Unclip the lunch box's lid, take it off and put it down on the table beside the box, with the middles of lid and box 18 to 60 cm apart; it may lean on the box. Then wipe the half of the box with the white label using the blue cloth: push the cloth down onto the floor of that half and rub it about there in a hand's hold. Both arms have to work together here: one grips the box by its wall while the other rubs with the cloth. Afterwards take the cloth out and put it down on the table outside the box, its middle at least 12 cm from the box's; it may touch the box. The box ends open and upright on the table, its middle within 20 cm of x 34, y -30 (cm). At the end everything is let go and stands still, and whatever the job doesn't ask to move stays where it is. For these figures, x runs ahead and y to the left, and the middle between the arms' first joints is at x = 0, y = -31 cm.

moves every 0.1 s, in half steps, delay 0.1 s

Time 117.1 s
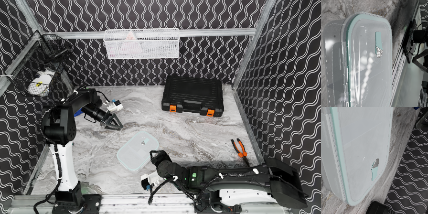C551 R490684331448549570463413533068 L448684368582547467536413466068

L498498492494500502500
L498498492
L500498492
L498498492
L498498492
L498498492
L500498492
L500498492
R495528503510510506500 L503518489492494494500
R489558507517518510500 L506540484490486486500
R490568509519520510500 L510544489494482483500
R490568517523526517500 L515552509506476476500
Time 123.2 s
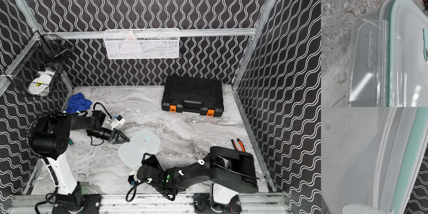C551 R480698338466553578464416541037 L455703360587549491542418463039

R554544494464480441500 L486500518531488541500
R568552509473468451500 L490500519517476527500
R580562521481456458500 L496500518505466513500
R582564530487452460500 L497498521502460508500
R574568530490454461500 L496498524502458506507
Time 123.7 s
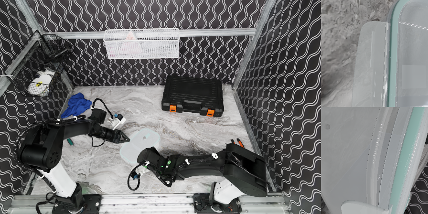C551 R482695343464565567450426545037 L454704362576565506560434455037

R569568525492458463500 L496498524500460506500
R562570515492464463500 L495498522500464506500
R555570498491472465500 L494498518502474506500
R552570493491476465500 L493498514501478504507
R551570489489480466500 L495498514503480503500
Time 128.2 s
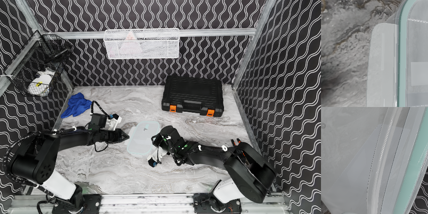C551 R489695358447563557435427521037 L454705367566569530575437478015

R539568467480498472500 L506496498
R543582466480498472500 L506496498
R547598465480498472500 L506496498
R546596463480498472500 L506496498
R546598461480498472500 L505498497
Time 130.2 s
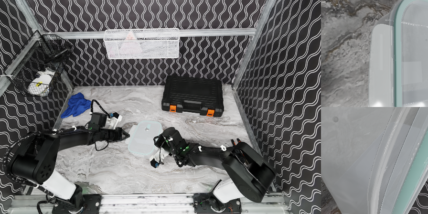C551 R492697359449563559435427521039 L455703368568566531573436476011

R531556461479496476500 L496508493
R533564460475496469500 L496508493
R537572459474496463500 L497508495
R536574457473496461500 L497508495
R538582457472498458507 L498506494
R540588454471498454500 L498506494
R542590454471498454500 L498506494
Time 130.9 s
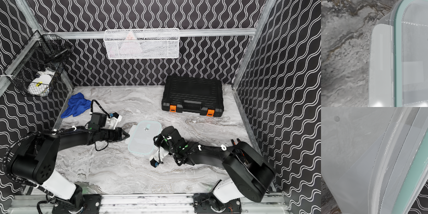C551 R492697359451565558432430522040 L455703368568566531573436476011

R542592454469498454500 L498506494
R543596452469498454500 L500508494
R540590448469496461507 L500510492
R534578448471494466500 L499514490
R524562448473492476500 L496520491495498503500
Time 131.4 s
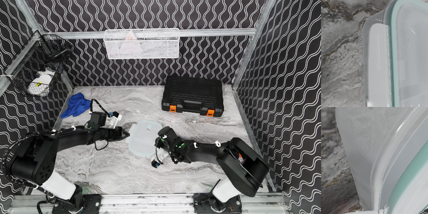C551 R495703360462572558424440525041 L455701369569565532573436475011

R524562448474492478500 L496520491495500503500
R524562448474492478500 L496520491495500503500
R524562448474494478500 L495520489495500503500
R524562448474494478500 L496520491495500503500
R524562448474494478500 L496520491495500503500
R524562448474494478500 L495520489495500503500
R524562448472492478500 L496520491495500503500
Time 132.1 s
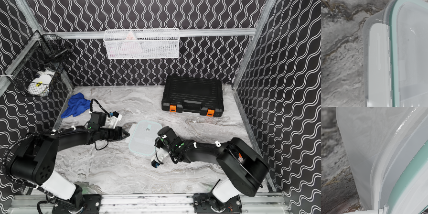C551 R495702360463572558424441525041 L455701369569565532573436475011

R520550458476492486500 L498510494497500503522
R514536467479492491500 L500500500500500500522
R510524477483492498500 L503498512500496494534
R509512485486492504500 L503494534504490491522
R503512489489492505500 L510500547500484485512
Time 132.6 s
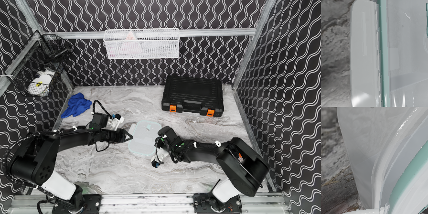C551 R494702360461572557423440524040 L458702364571566525570433476047

R504512491491494506500 L519504555499482480500
R505514488491496504500 L515496556500482469500
R505512488490498503500 L508488554502484458500
R505512488490500501507 L500486546500486452495
R505512488490500501500 L496486538499486449495
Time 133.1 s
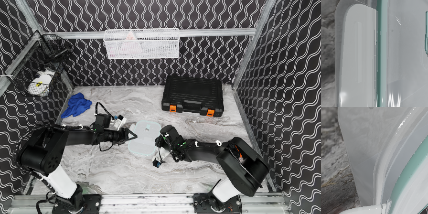C551 R494702360457572555424438521039 L463705366580556521559420486052

R505512488492502500500 L490480540505486464494
R505512486492502500500 L489480538510488477494
R505512486492502500500 L485476539514490490494
R507514488492502500500 L483474538515490494494
R507504488492502500516 L480472536515492496494
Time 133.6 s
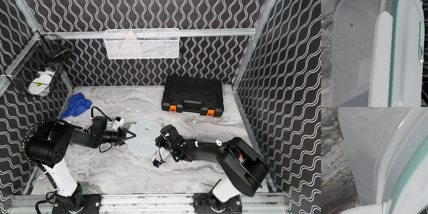C551 R494702361457572555424438522038 L462704367588542521545411494044

R505496488492502500516 L480470536515492496494
R529492478495510505511 L482472534516492498494
R552484470502520514500 L484474533516492498494
R557480456507530521500 L484476535518492499494
R542476456512538524500 L483478538518490499494
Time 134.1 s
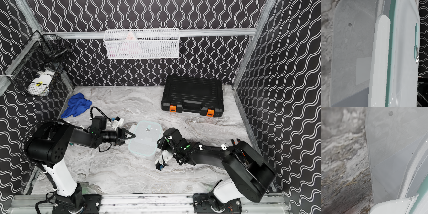C551 R500705355459573554425439526055 L462703367589541520542410494034

R507462463520548530500 L483478539519490501494
R476446465528554536500 L481480540517488502494
R467438467531562541500 L483482538517490502494
R470432473533570547500 L487484530515490502494
R472432480534576551500 L495490522511494503494
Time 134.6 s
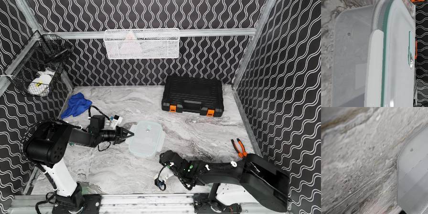C551 R501707338465569563434434535055 L460702369589539523542409492024

R475438482532578552500 L499494513507496502494
R463438493532578552500 L499500504502498501494
R451432501534576557500 L500500500500500500494
R438438514534572557506 L502500499500500500494
R435446521534568557506 L501500498500502500495
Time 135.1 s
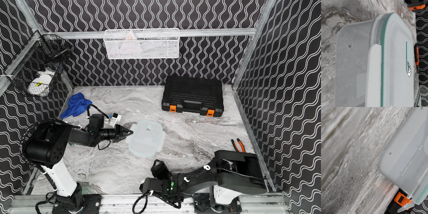C551 R493705331481555581457421544056 L460701372588539527543410489014

R428452531535564555507 L501500498500502500495
R422456533535562553500 L501500498500502500495
R424458534533556549505 L501500498499502498495
R431460537532550545500
R467464546528538534500
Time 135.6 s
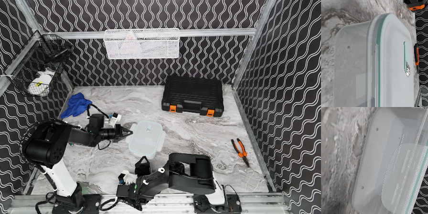C551 R477706334502543590491410543066 L460700372588539527543411488002

R491468554525526524500 L501502496
R508466546521516517500 L501502496
R501464543521508515500 L501502496
R496466538518502514500
R493464535516500514500
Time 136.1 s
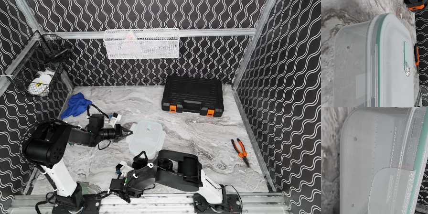C551 R477707341513539591502408539066 L460700372588539527543411488002

R484454535517502516500 L501502496
R484454535513502519500 L501504496
R482460525513502519495 L501504496
R481466513513502519495 L501504496
R479468507511502518494 L499504496
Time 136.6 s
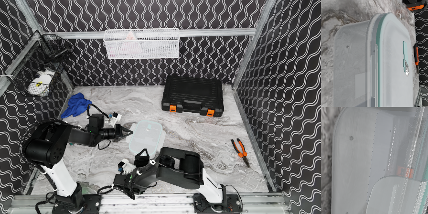C551 R478707345512536592500407536065 L460700372588539527543411488002

R480472503511502518495 L501504496
R480476501511502518495 L501504496
R480476503510502516507 L501504496
R481478505510504516500 L501504496
R481476505510504516500 L501504496
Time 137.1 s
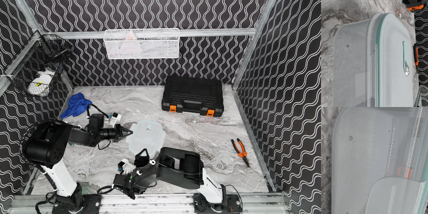C551 R478707345512536593501407536065 L460700372588539527543410488002

R481478505510502516500 L499504498
R481476505510502516500 L499504498
R481476505510502516500 L501504498
R483478505510502516500 L501502498
R483478505510502514500 L499502498
R483478505510502514500 L499504498
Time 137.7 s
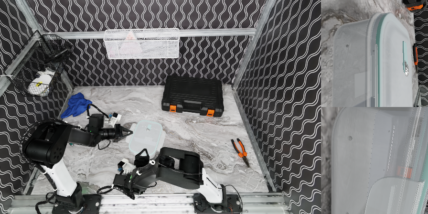C551 R478707345512536593502407536065 L459700372588538527542410488002

R485478506509502512500 L499504498
R487480505509502510500 L501506498
R489480505508500508500 L501506498
R489480505508500508500 L501506498
R489482505508500506500 L501506498
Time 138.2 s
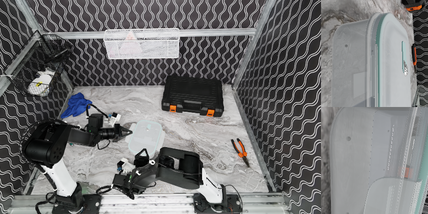C551 R477707345512536593505407535064 L459700372589538527542410488002

R491482504508500506500 L501506498
R491482504505500505500 L503504497
R493484504505500503500 L503504497
R495486503 L503504497
R497488503502500501507 L503504497
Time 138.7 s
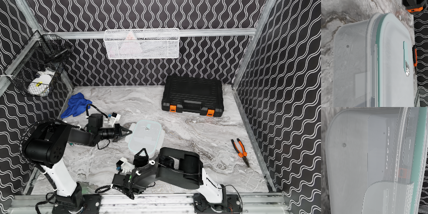C551 R476706345511534594507406533063 L459700373588538528542410489002

R501494502 L503502495
R502494501 L505502495
R502494501 L505502495
R502494501 L503502495
R502494501 L503502495
R502494501 L503502495
R502494501 L503502495
R502494501 L503502495
R502494501 L505502495
R502494501 L505502495
R502494501 L503502495
R502494501 L503502495
R502494501 L505502495
R502494501 L505502495
R502494501 L505502495
R502494501 L505502495
R502494501 L503502495
R502494499 L505502495
R502494501 L503502495
R502494501 L503502495
R502496499 L505502495
R502496499 L505502495
R502496501 L503502495
R502496501 L505502495
R500496500 L505502495
R500496500 L503502495
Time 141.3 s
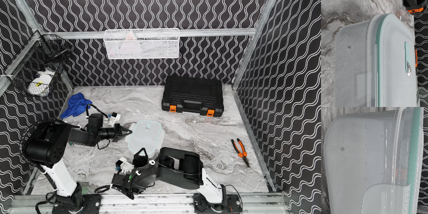C551 R475705345511533594507406533062 L459700373588538528542410490002

L502504493
L502504493
L502504493
R499498496 L502504493
R498496492 L502504493
R498496492 L502504493
R496496493 L501504496
R496496493 L501504496
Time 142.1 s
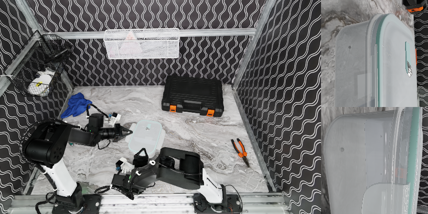C551 R476705345511533594507406533062 L459700373588538527542410490002

R495498495 L499504496
R495498497
R495498497
R495498497
R495498497
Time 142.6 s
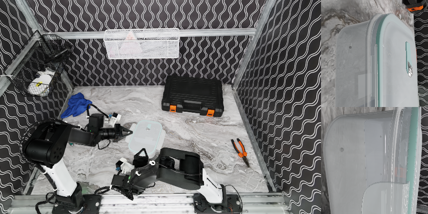C551 R476705344511533594506406533062 L459700372588538527542410490002

R496498499
R496500499
R496500501
R496500501
R496500501
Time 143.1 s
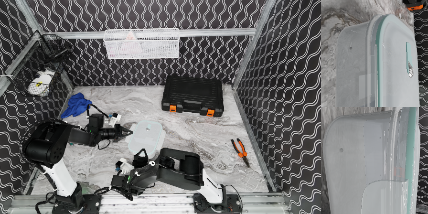C551 R476704344511533594507406533062 L459700372588538527542410489002

hold
R495502495501500502514
R493502489501500502507
R499498488499500496495
R519514485489500482494 L495500503
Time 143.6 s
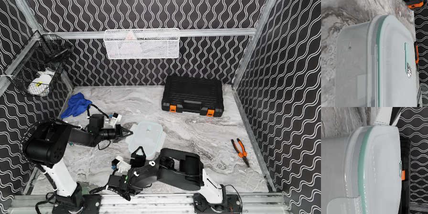C551 R471699344509529595517405527070 L460700371589538526543410487002

R532526489487500472494 L494498508
R531530494487500472494 L494496508
R532538496487498472495 L496496507
R532544498487498472494 L498496507
R533546500487498472494 L498496507
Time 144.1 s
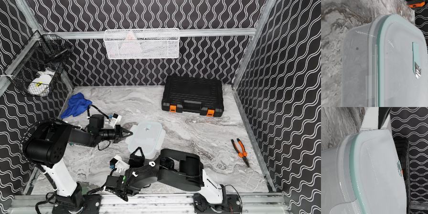C551 R471698343509528595520406526059 L460701371589539526542410490002

R533550500487496472494 L498496507
R532554498486496471494 L500496506
R532558498486496471494 L500496506
R532554498486498471494 L502496506
R534554497486498471494 L501494504
